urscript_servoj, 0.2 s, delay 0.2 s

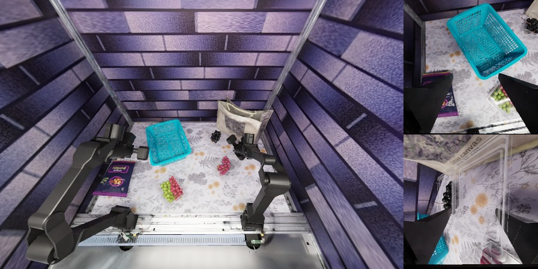R joints -6 106 55 3 -24 48, 447 -277 57, 65 35 -68, -43 -57 -70, 86. L joints -8 68 74 -64 0 0, 283 266 246, 51 -8 -86, -14 -99 0, 86. Camera -52 -69 795, 64 0 -77, 1 -100 0
servoj([-0.1023, 1.8427, 0.9573, 0.0476, -0.4208, 0.8397]) # right
rq_move(1) # right
servoj([-0.1412, 1.1926, 1.2932, -1.1242, 0.0045, 0.0051]) # left
rq_move(1) # left

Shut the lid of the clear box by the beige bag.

servoj([-0.0828, 1.7017, 1.0628, -0.1940, -0.4119, 0.7009]) # right
rq_move(0) # right
rq_move(0) # left
